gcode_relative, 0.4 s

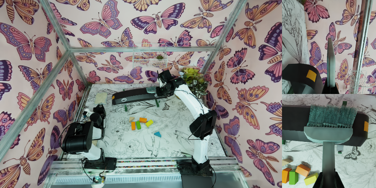R 439 -70 228, 42 22 -88, 30 -95 -9, 19. L 365 371 165, 97 22 -3, 3 0 100, 3. Camera -118 43 898, 63 3 -77, 5 -100 1

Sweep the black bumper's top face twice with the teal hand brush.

T1 G91 G1 X-26.5 Y82.7 Z-10.5 A-4.5 B-6.3 C11.1 S0.0
T2 G91 G1 X0.0 Y0.0 Z0.0 A0.0 B0.0 C0.0 S0.0
